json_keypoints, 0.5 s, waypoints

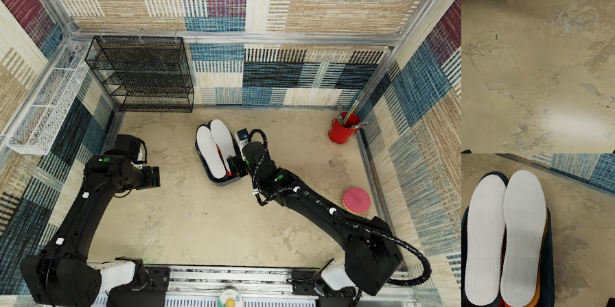R 387 -35 200, 76 31 -57, 42 -91 7, 91. L 280 299 172, 23 6 -97, 19 -98 -1, 90. Camera -19 -8 910, 49 2 -87, 2 -100 -1
{"right": {"points": [295.3, -72.1, 267.9, 363.6, 15.2, 195.8, 409.9, -85.5, 203.2]}, "left": {"points": [252.4, 292.0, 288.3, 290.7, 245.1, 171.1, 269.6, 352.9, 172.5]}}

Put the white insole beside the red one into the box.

{"done": true}
